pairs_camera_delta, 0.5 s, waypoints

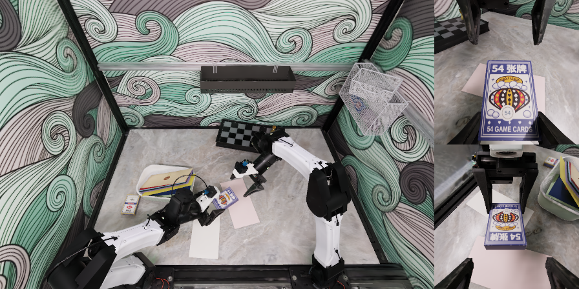R 86 158 826, -67 71 23, -51 -65 56, 84. L 1 230 824, 78 -6 63, 51 65 -57, 61. Camera 884, 0 -65 -76

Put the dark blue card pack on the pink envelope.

R: position x=-28 y=+36 z=+7 rotation rx=-1.5 ry=-1.7 rz=+0.9 grip=+1 | L: position x=+0 y=+0 z=+0 grip=-11
